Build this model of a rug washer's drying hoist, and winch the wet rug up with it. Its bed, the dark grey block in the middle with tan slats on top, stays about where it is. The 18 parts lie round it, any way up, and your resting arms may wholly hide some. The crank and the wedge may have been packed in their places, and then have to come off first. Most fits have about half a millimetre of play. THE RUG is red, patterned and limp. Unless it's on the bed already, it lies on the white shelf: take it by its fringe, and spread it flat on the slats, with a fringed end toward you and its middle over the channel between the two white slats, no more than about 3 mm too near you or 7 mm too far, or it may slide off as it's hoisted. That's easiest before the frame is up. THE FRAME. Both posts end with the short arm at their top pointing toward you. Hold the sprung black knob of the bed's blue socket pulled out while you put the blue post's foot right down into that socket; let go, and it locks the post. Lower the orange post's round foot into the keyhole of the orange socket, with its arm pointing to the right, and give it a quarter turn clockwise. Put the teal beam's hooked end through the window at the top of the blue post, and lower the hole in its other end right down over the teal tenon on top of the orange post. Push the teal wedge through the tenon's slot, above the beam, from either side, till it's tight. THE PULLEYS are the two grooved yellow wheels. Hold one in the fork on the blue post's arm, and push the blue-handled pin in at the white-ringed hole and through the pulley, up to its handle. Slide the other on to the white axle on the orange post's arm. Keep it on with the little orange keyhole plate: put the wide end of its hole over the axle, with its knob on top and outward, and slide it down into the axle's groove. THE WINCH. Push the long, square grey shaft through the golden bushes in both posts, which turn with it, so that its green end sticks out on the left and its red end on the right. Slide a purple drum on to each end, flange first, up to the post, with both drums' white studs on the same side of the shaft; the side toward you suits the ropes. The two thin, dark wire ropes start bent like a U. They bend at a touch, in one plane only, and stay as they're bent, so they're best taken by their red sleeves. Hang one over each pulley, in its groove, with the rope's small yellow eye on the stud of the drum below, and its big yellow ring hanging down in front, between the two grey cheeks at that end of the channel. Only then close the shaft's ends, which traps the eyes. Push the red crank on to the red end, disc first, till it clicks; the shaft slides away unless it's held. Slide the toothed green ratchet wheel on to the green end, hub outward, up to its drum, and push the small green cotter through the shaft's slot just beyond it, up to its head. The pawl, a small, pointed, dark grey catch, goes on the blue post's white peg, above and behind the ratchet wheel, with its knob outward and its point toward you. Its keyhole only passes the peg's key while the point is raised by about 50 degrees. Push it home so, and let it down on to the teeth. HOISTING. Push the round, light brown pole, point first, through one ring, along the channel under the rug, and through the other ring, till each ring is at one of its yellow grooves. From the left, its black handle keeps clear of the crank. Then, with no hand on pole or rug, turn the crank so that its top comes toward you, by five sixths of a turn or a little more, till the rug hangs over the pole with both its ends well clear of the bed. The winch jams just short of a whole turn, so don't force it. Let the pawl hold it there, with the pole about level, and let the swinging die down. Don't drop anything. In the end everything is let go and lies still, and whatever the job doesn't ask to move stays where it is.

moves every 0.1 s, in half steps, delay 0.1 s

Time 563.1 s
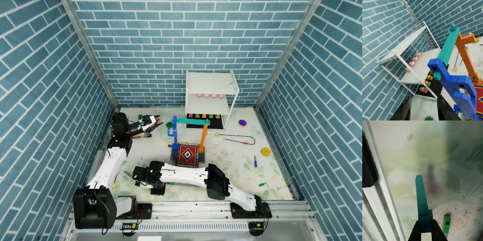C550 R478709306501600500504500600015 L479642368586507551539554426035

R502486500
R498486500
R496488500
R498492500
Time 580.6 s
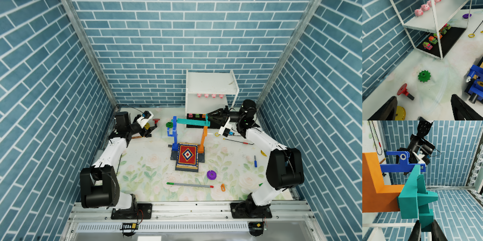C550 R534637376400499505501400498015 L462670385561542568563527427071

L456556535468474504500
L462542533474478502500
L460550533472474502500
L456556533470472502500
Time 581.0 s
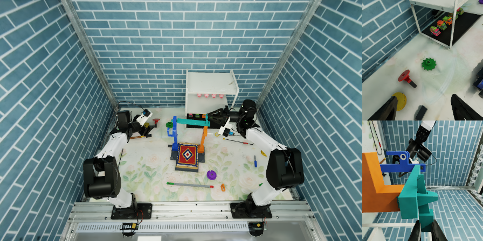C550 R534637376400499505501400498015 L457678389552552567569520431071

L464546530474476502500
L460552533472474502500
R502500500 L456556533468472504500
L462544531474476502500
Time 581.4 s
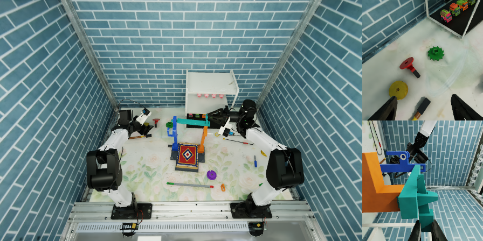C550 R534637376400499505501400498015 L452686394543562565576514437071

R500500500500500500516 L458554531470474502500
R502500500500500500516 L456562529468472502500
R500500500500500500513 L462550527474476502500
R516502507 L461554523472476502500
